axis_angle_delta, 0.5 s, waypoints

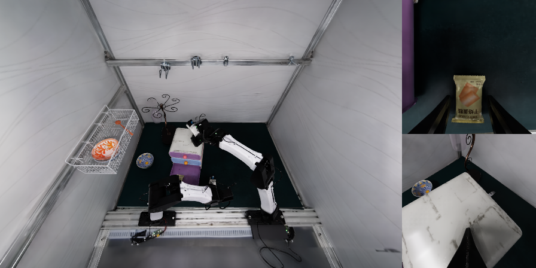R 403 106 240, 51 52 -68, 71 -70 0, 0. L 129 -3 22, 40 -3 -92, -11 -99 -2, 59. Camera -111 63 903, 64 -1 -77, -1 -100 0

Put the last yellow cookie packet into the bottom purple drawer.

right position: 0.0 0.1 -0.9; rotation: -0.72 0.69 -0.04 1.1
left position: -0.1 0.1 -0.5; rotation: -0.69 -0.13 0.71 0.5; gripper: 4.8
